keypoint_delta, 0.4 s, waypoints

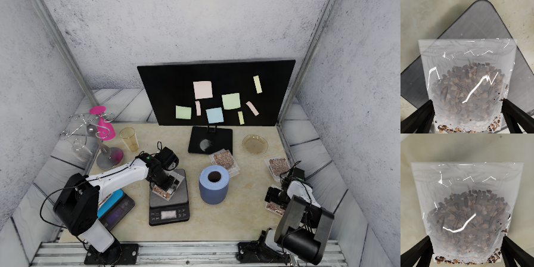R 356 863 322, 6 99 11, 88 0 -48, 86. L -170 809 397, 8 98 16, 87 1 -50, 87. Camera 882, -1 75 66, 100 1 0

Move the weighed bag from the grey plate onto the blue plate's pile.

R505503505498498509506499505 L500506500507499500499499506
